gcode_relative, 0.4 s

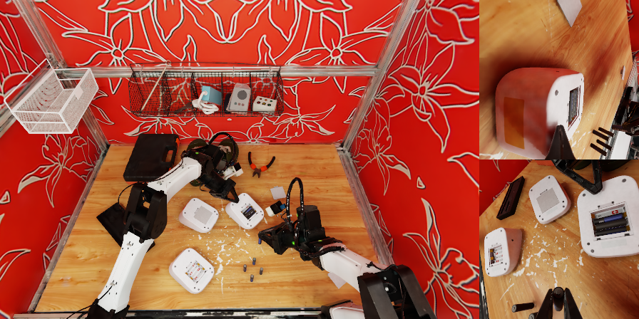R 256 -124 89, 34 78 -52, 67 -60 -45, 9. L 407 -34 66, -22 -68 -70, -50 -54 68, 0. Camera -110 -45 873, 67 0 -75, 0 -100 0

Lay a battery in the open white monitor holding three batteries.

T1 G91 G1 X23.8 Y6.0 Z0.2 A-3.1 B12.5 C-10.3 S0.0
T2 G91 G1 X0.6 Y0.0 Z0.2
